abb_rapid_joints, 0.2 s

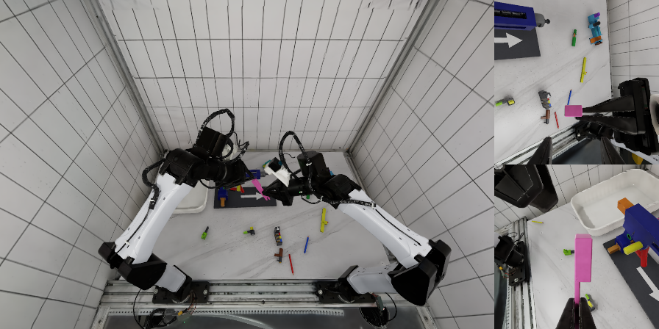R joints 34 79 77 -37 -37 -9, 253 -6 309, 16 84 -51, 91 -32 -25, 3. L joints -32 86 110 -74 23 -44, 262 63 374, 29 -65 -70, -9 -75 65, 35. Camera -120 61 893, 65 0 -76, 0 -100 0
T_ROB_R: MoveAbsJ [34.2,79.0,77.2,-37.3,-37.4,-8.9], vmax, fine, tool0;
T_ROB_R: g_MoveTo 3.3;
T_ROB_L: MoveAbsJ [-32.0,86.1,110.4,-73.6,22.7,-43.6], vmax, fine, tool0;
T_ROB_L: g_MoveTo 35.0;

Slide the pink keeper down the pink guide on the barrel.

T_ROB_R: g_MoveTo 0.0;
T_ROB_L: MoveAbsJ [-32.0,86.4,110.5,-74.0,22.7,-43.4], vmax, fine, tool0;
T_ROB_L: g_MoveTo 34.9;
